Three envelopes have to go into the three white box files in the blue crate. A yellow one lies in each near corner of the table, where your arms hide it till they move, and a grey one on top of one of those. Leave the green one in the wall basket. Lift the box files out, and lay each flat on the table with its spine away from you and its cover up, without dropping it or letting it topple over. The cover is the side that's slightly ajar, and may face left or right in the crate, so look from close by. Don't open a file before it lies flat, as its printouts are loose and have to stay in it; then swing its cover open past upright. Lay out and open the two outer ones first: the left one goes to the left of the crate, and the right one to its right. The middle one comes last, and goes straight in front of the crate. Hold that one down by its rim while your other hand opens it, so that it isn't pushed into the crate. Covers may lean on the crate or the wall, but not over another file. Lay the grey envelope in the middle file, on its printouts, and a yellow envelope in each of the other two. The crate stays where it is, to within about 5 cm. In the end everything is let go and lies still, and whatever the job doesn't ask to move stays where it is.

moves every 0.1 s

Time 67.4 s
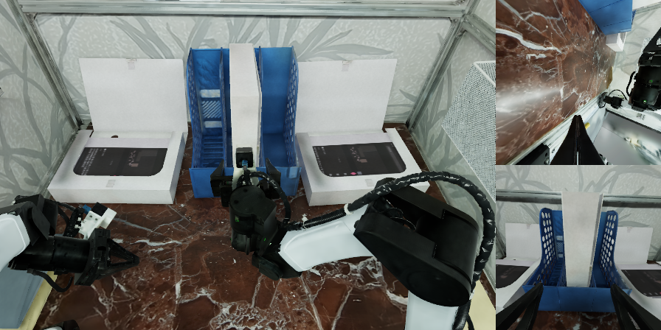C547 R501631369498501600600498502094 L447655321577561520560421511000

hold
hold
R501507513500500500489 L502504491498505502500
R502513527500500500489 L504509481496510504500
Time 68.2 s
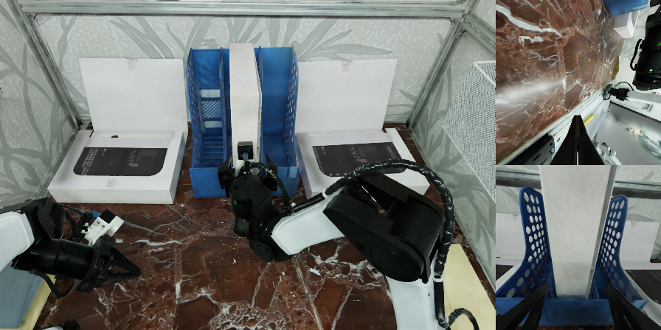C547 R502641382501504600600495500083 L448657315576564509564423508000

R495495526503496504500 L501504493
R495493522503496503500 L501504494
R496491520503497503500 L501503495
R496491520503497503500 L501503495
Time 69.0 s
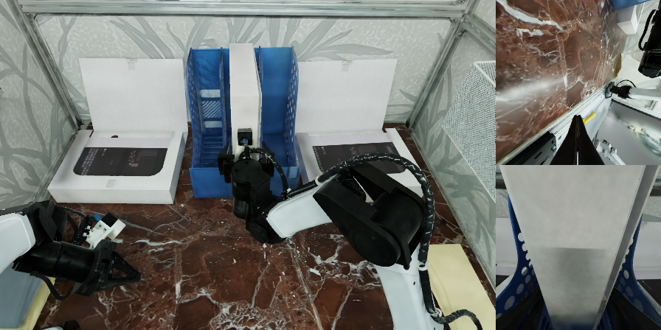C547 R501640392499502600600498502083 L449658314575565507565424507000

R499496514
R499497513
R500496510
R500496507
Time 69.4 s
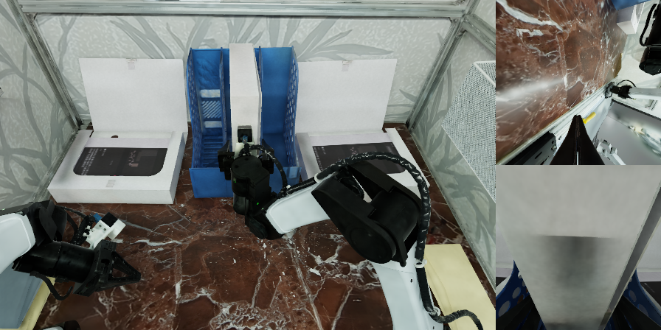C547 R501641394498503600600498502083 L449658314575565507565424507000

R499496506
R500495505
R500495505
R500495505
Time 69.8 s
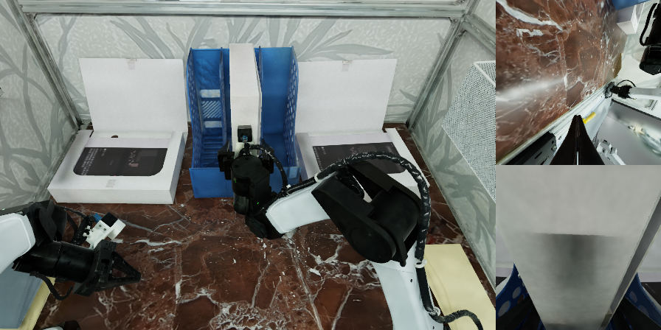C547 R501640395498503600600498502083 L449658314575565507565424507000

R500495505
R499497503
hold
hold
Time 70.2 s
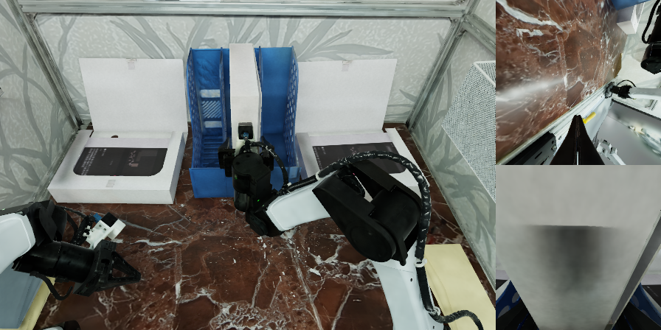C547 R501639396497502600600498503083 L449658314575565507565424507000

hold
hold
hold
hold
R500499500500500500460
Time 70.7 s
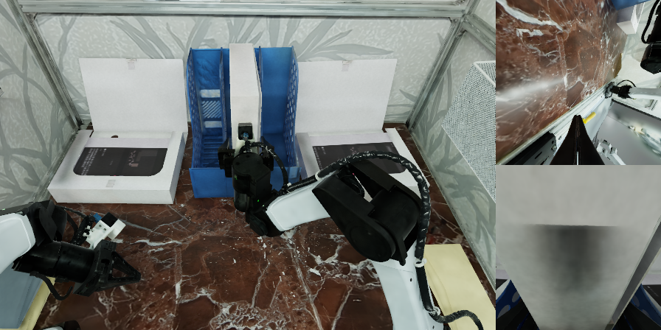C547 R501640396497502600600498503074 L449658314575565507565424507000

R501499500500500500460
R501499500500500500460
R500499500500500500460
R501499500500500500460
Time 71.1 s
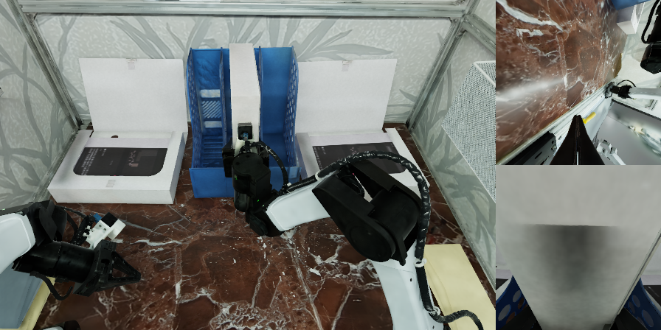C547 R500640396497502600600498503063 L449658314575565507565424507000

R501499500500500500460
R499480500
R497460500
R498442500
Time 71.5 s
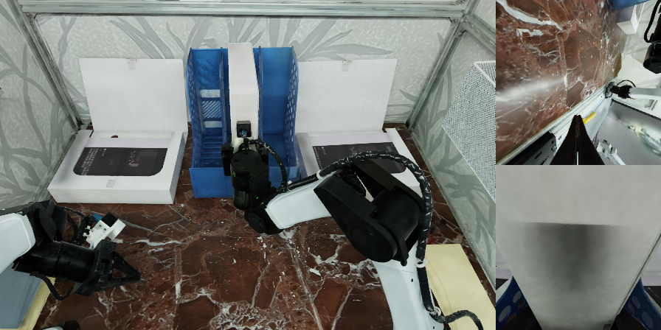C547 R500638396497504600600497503063 L449658314575565507565424507000

R499425498
R501411497504500503490
R500418497507500506490
R502425497510500508490
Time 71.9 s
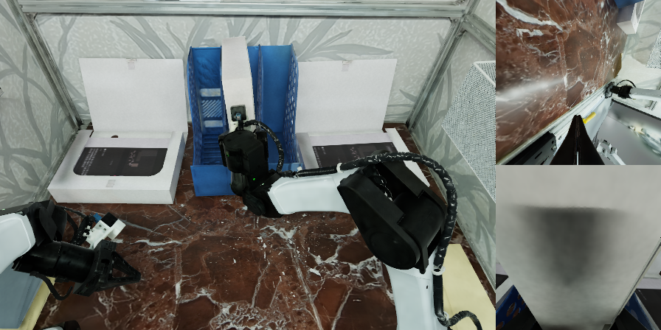C547 R499632397497513599599490504063 L449658314575565507565424507000

R504412496512500510490
R504414497513501510490
R503416496514501511490
R504420495515500512490
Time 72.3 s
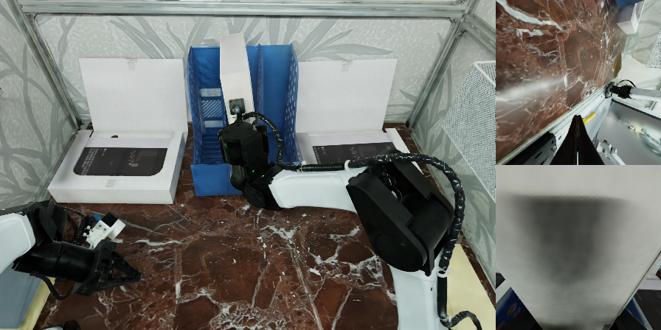C547 R499630397498516599599487504063 L449658314575565507565424507000

R504423495516501513490
R504423495516501513490
R504423495516501513490
R505425496516501513490
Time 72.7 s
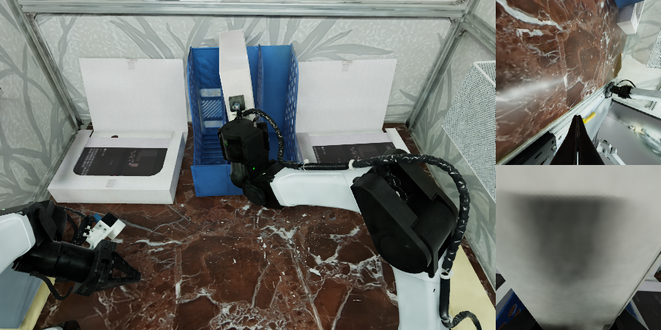C547 R499626397497515599599487505063 L449658314575565507565424507000

R505412497515501513490
R505424498513501513490
R505419498512501512490
R505442497509501509490
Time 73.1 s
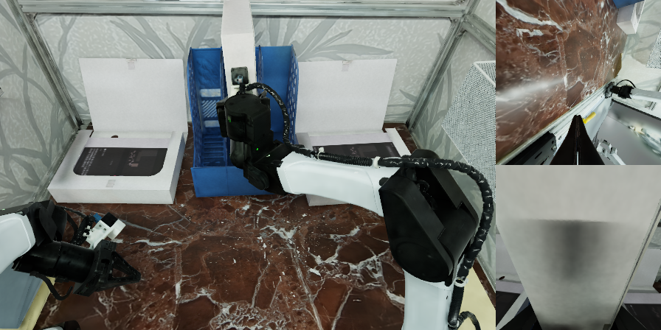C547 R499607397496506600600494504063 L449658314575565507565424507000

R503467498505501506490
R502486498503501504490
R502495499502501503490
R502495499502501504490
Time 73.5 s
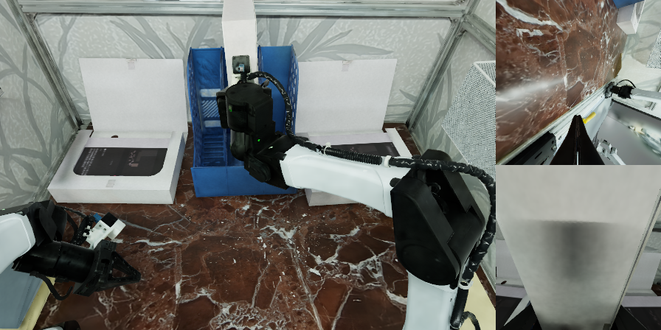C547 R500603397497506600600494504062 L449658314575565507565424507000

R502492500504501505490
R502491500504501505490
R501491500504500505490
R501493499503500504490
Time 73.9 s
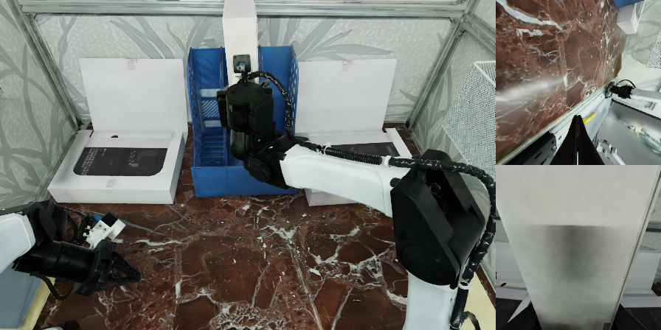C547 R500602397497504600600495503062 L449658314575565507565424507000

R500495499502500503490
R500498499
hold
hold
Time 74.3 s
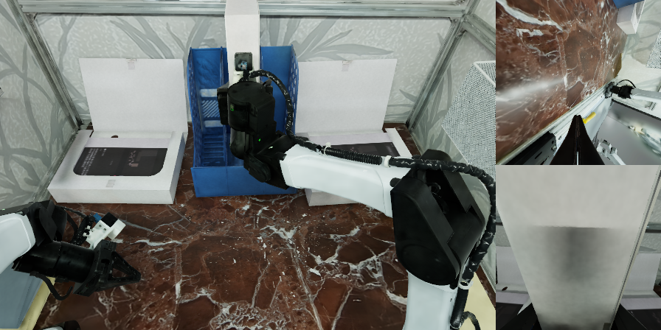C547 R500600397498502600600498502062 L449658314575565507565424507000

hold
R500502499
hold
R500502500
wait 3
R500501484
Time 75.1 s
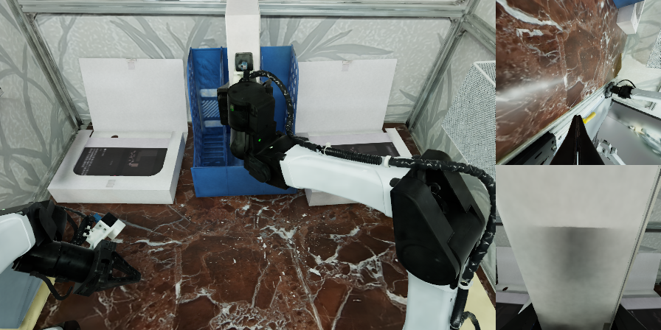C547 R500601397498502600600498502062 L449658314575565507565424507000

R501501469501499500490
R501500458
R498494467503500501490
R499491468504501502490
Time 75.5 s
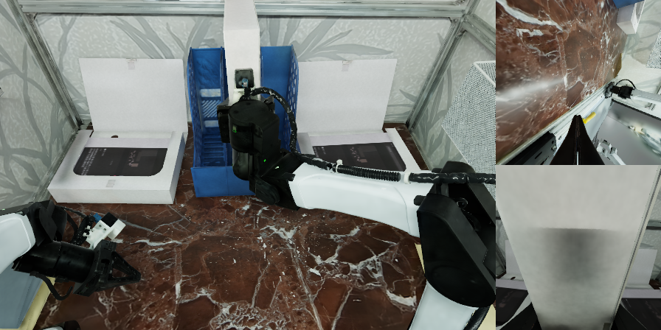C547 R500602385495503600600497505062 L449658314575565507565424507000

R502492467504502502490
R505497460503503500490
R503498470502503499490
R501497469503503499490
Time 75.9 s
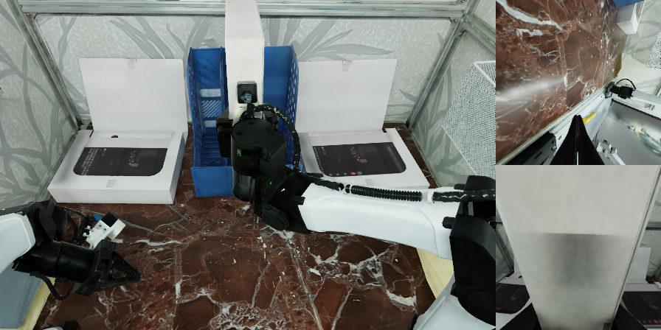C547 R500600373495500600600499505062 L449658314575565507565424507000

R502499467502503499490
R504503460502503497490
R501503470501502497490
R500503470500502495490
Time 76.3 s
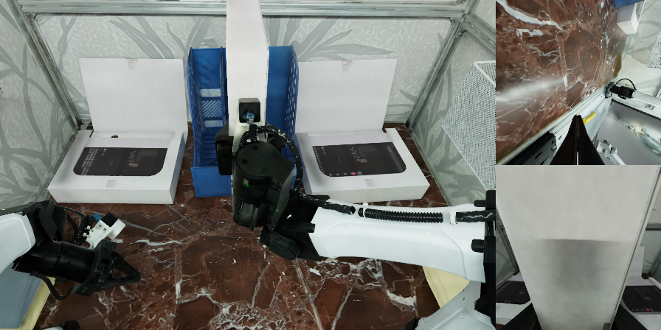C547 R501598361495497600600501505062 L449658314575565507565424507000

R500504468499502493490
R501508461498502490490
R499509470498501490490
R497510470496501484490
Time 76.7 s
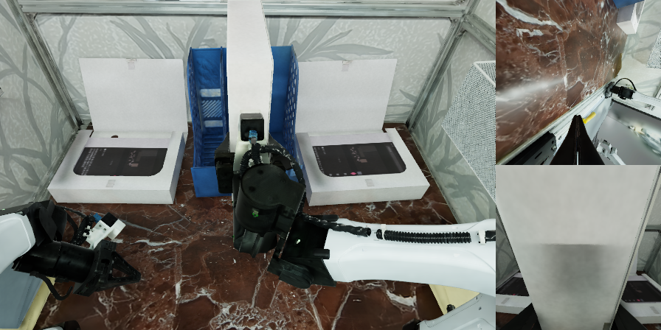C547 R502596350495496600600501505062 L449658314575565507565424507000

R496513468493501478490
R496516471492502476490
R493519466490500470490
R493519465490500466490
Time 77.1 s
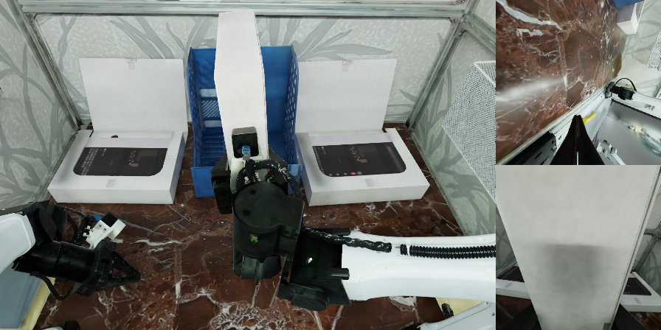C547 R501595339494501600599489506062 L449658314575565507565424507000

R493522463489500463490
R496527463490501461490
R500538470492502459490
R504550474495504454490
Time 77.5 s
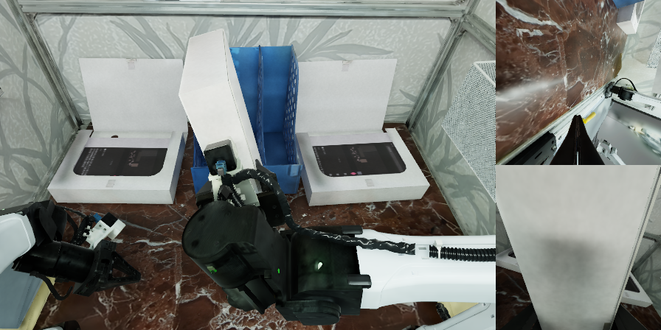C547 R497596329489512599596475514062 L449658314575565507565424507000

R504564477497504449490
R506568480500503447490
R509566485503502448490
R511559490505501450490
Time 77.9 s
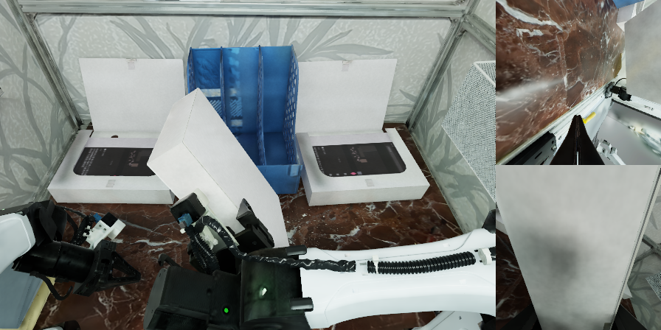C547 R494615322492524597583447520062 L449658314575565507565424507000

R512550493507500453490
R511549494509499453490
R512536496510500459490
R512537496510499458490
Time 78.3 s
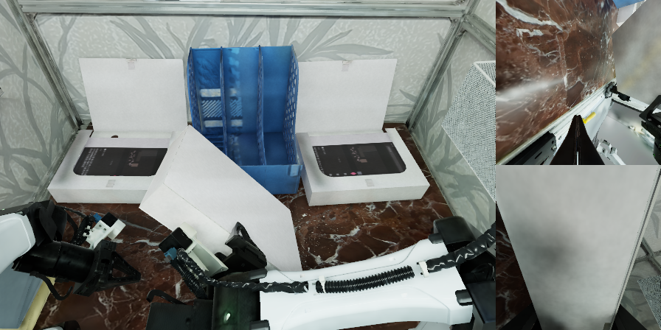C547 R493629319495528596569432524062 L449658314575565507565424507000

R512537496510497456490
R512526498511497461490
R512532497511496457490
R512536497511495453490
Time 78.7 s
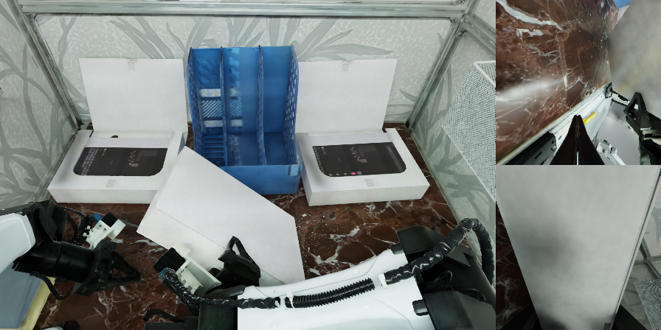C547 R492637317497530595558423526062 L449658314575565507565424507000

R511544496511494448490
R511549495510494447490
R513538497508496455490
R514535498506497459490
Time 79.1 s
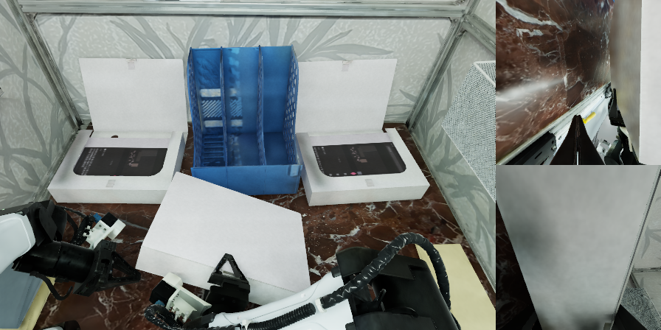C547 R491649315499526597533409525062 L449658314575565507565424507000

R514530499505497464490
R513531499505497465490
R514531499504497466490
R514530500504498469490
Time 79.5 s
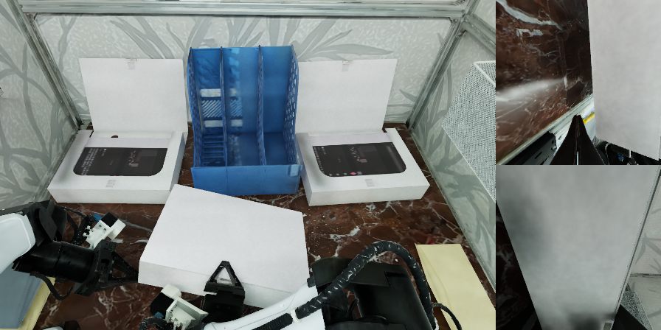C547 R490655314500525597521405525062 L449658314575565507565424507000

R515527501504499474490
R515525501504500477490
R515524501504500479490
R515525501503500480490
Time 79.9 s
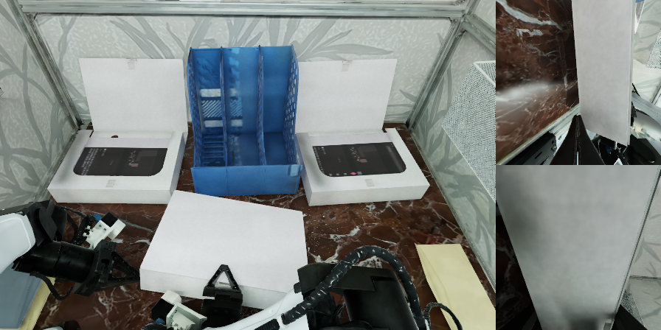C547 R490658314501524597515404524062 L449658314575565507565424507000

R515525501503500481490
R516525501503500482490
R516524501503501482490
R516523501503501483490
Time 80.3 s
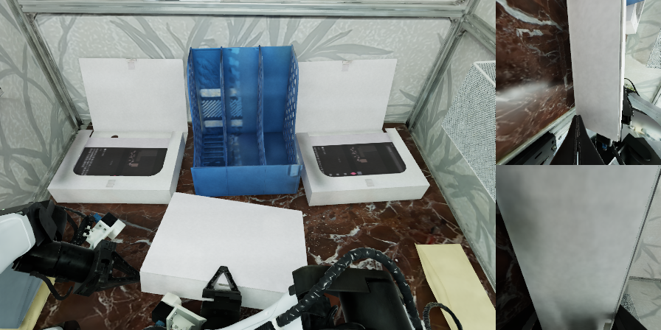C547 R490659314501523597512403523062 L449658314575565507565424507000

R517521501502501483490
R516519501502501484490
R517519501502501484490
R517519501502501484490
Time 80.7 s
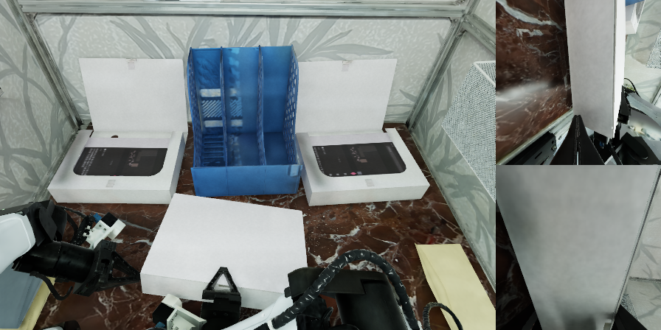C547 R490660314501522597510403522062 L449658314575565507565424507000

R516517501501501485490
R515514501501501487490
R514508501500501490490
R512504500499501492490
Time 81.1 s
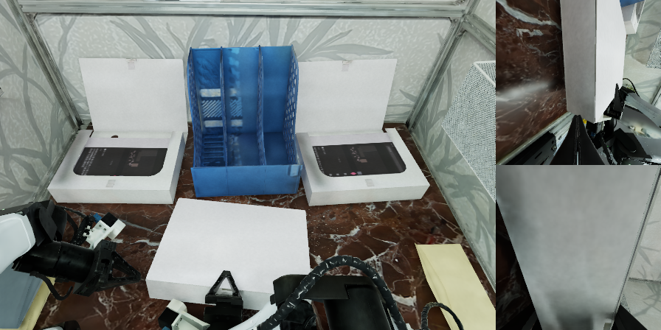C547 R492664314503520598504402520062 L449658314575565507565424507000

R509501500499501493490
R505500500499501494490
R503499500500500495490
R502499500500500496490
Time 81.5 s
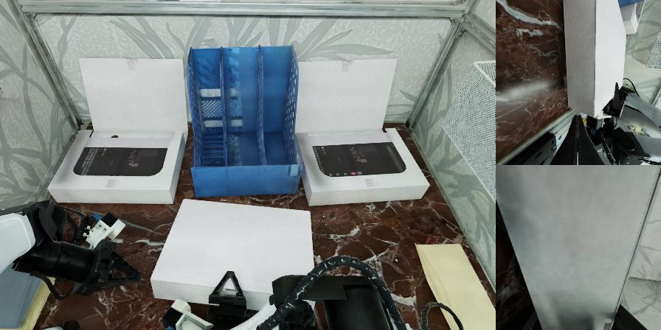C547 R494665314504521598503402521062 L449658314575565507565424507000

R501499500500500496490
R500499500500500496490
R500499500500499496490
R500499500500499496490
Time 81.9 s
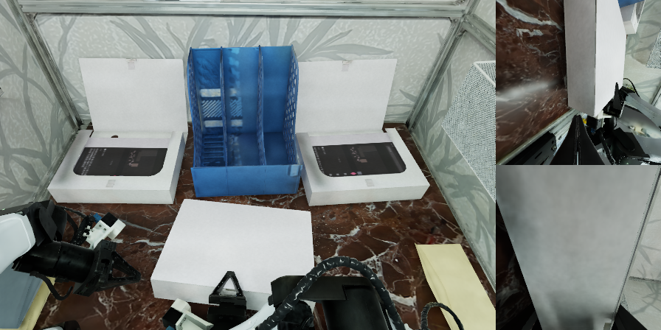C547 R494665314505521598503402521062 L449658314575565507565424507000

R500499500500499496490
R500499500500499496490
R500494500500497496490
R500490500500494496490
R500493500500493497490
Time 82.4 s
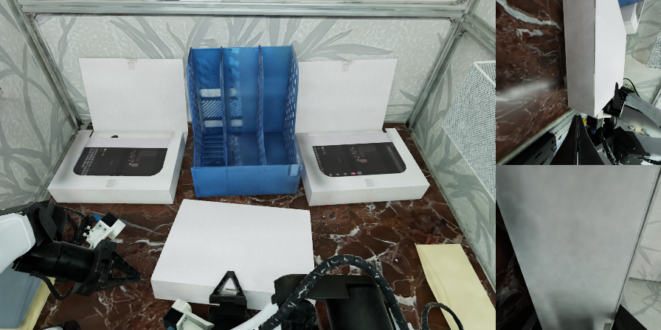C547 R494664314503521598502402521062 L449658314575565507565424507000

R500496500500494497490
R497500500501494497490
R496501500501495497490
R498499499500497497490
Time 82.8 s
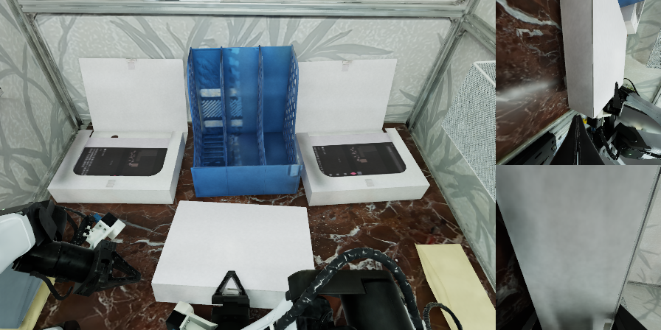C547 R494665315499520598501402520062 L449658314575565507565424507000

R498498499499498497490
R499497499499499497490
R499497499499499497490
R500497499499499497490
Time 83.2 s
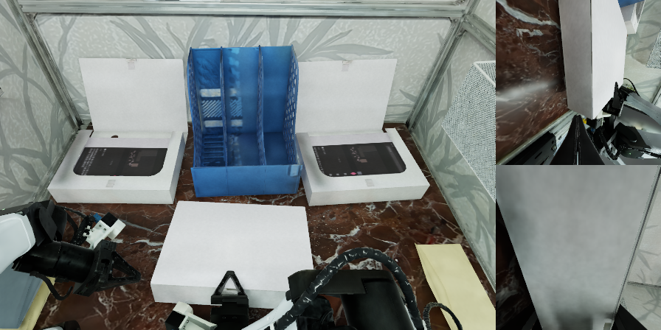C547 R494665315498520598501402520062 L449658314575565507565424507000

R500497499499499497490
R500498499499499497490
R501498499500499497490
R502499499500499497490
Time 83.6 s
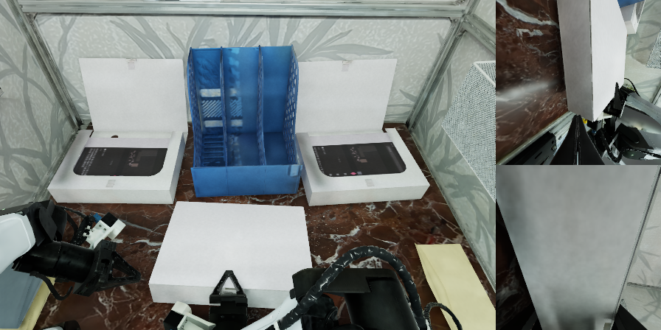C547 R493664315498521598501402521062 L449658314575565507565424507000

R502500499500499497490
R503500500
R503501500
R502501500
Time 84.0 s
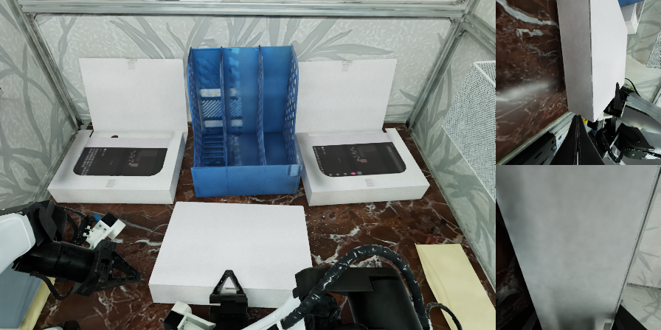C547 R493664315497522598501402522062 L449658314575565507565424507000

R502501500
R502501499
R505503498494500498533
R507505496487500498533
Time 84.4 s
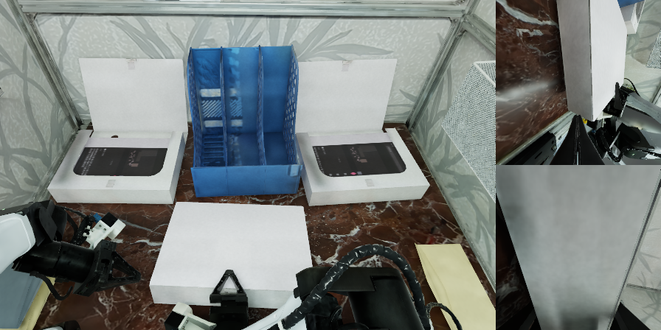C547 R495666314498526597495403526080 L449658314575565507565424507000

R509506494481500499529
R503499494481501506500
R498494490484502511500
R496495487487503512500
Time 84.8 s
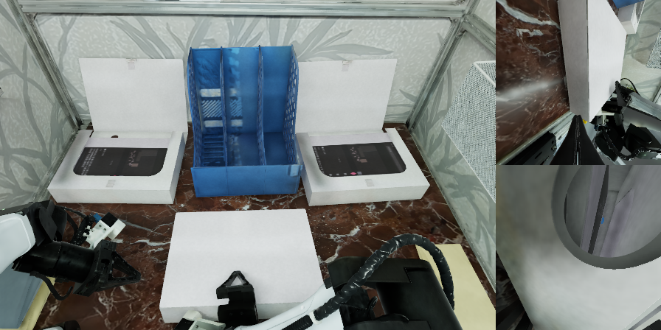C547 R499668310500546589487412546095 L449658314575565507565424507000

R495496484492504512500
R493495482497504511500
R491491485500505513500
R489489492502506515500
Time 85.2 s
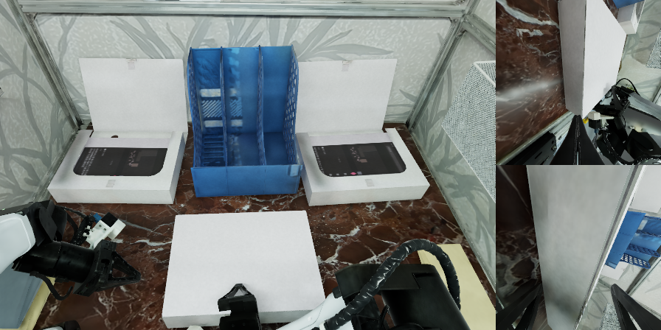C547 R500669304500554584483417553095 L449658314575565507565424507000

R489490496503507515500
R489494496503507515500
R488495494503506516500
R487497493502506516500
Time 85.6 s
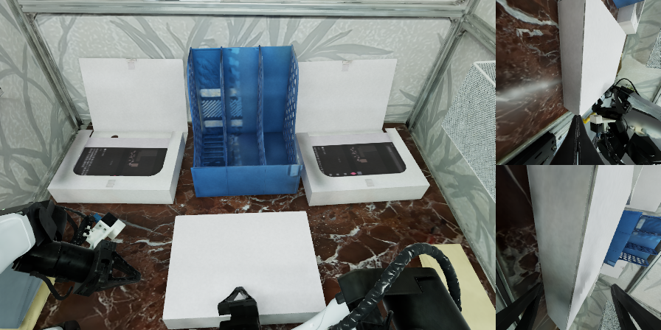C547 R501668301500553585484417553095 L449658314575565507565424507000

R488499494502506515500
R488499495502506514500
R487499497502506514500
R488500499502506514500
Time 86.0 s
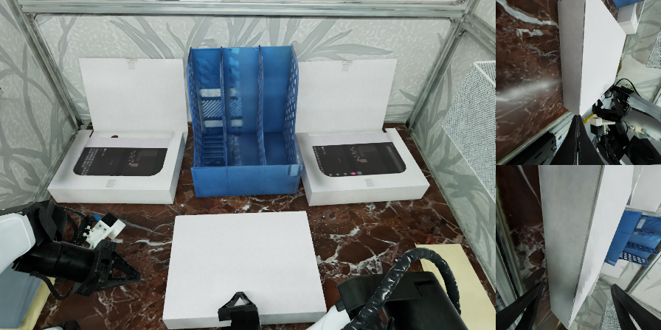C547 R501667299501554584484417553095 L449658314575565507565424507000

R487500501503506514500
R487500502503506514500
R486499502503506515500
R486499502503506515500
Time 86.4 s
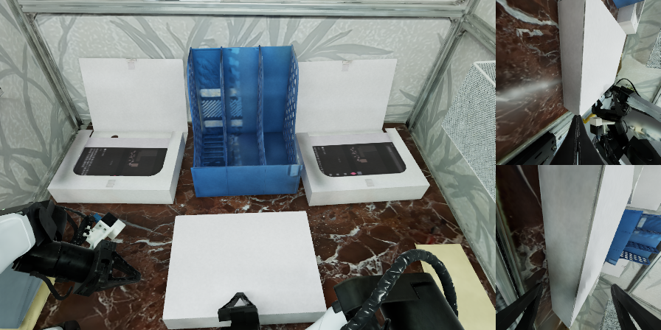C547 R500668299501554584486417554095 L449658314575565507565424507000

R488498502503505514500
R491498503503504512500
R494498503502503509500
R496498502502502506500
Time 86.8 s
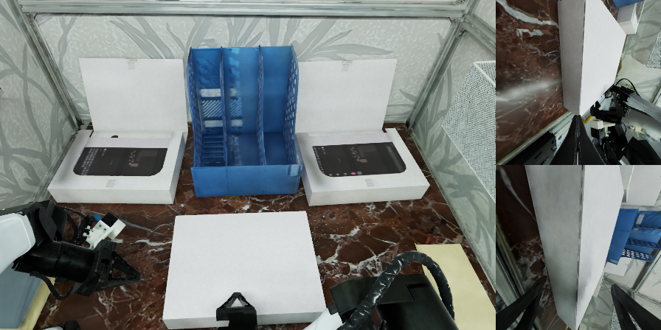C547 R498668299499553585495415553095 L449658314575565507565424507000

R498499502501501503500
hold
hold
hold
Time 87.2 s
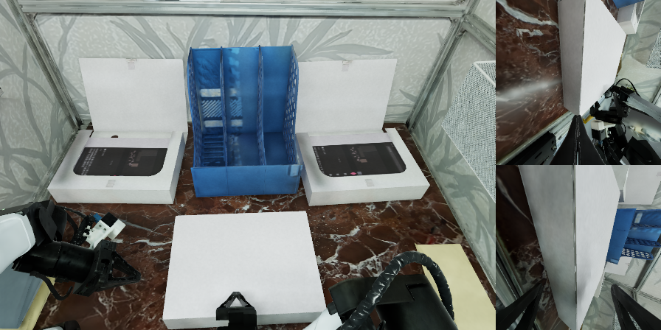C547 R497667299498552586498414552095 L449658314575565507565424507000

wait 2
R505493503502499499500 L504501500
R508488506503499499500 L508502500500499500500
R511484508504498499500 L510503500
R513482508504498499500 L509504501
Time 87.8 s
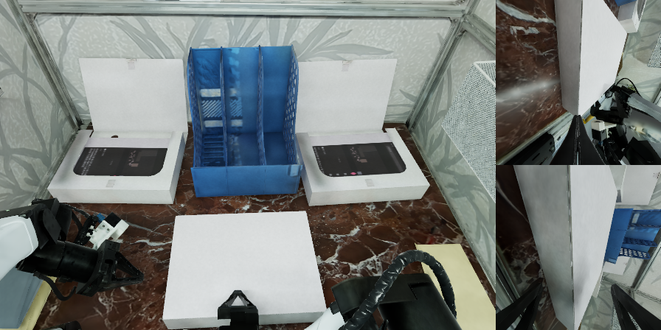C547 R499666300497550587497413550095 L451658313575566506566425507000

R511482508504498500500 L507504502501497499500
R508484508503499500500 L508505502501497498500
R506487509503499499500 L509505502501497498500
R505488510503500499500 L510504502
